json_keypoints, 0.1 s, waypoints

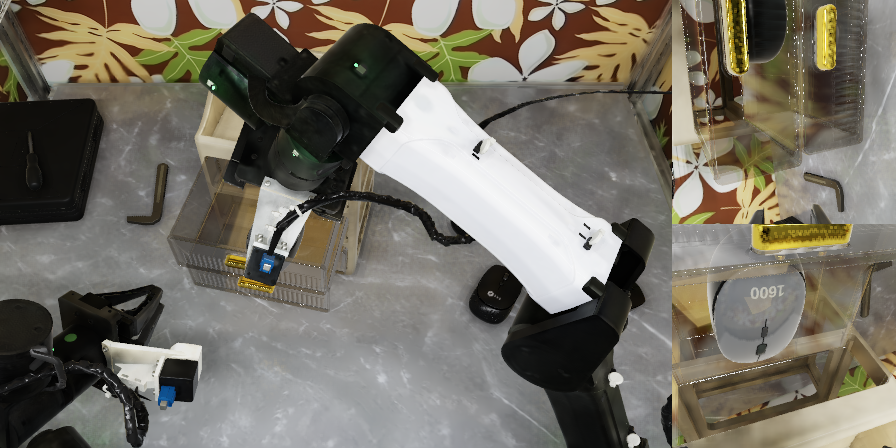R 270 61 286, 40 25 -88, 16 93 34, 74. L 169 204 212, 80 -43 -41, -40 12 -91, 20. Camera -125 4 779, 57 0 -82, 0 -100 0
{"right": {"points": [221.6, 31.2, 391.9, 262.0, 17.7, 270.3, 277.0, 104.8, 301.8]}, "left": {"points": [72.5, 255.4, 261.8, 160.7, 206.2, 193.9, 176.8, 201.3, 230.3]}}

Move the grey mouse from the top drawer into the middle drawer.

{"right": {"points": [222.1, 30.4, 392.3, 261.7, 17.4, 270.3, 276.9, 104.7, 302.3]}, "left": {"points": [70.2, 252.3, 250.3, 157.6, 197.7, 185.7, 171.3, 190.6, 222.5]}}
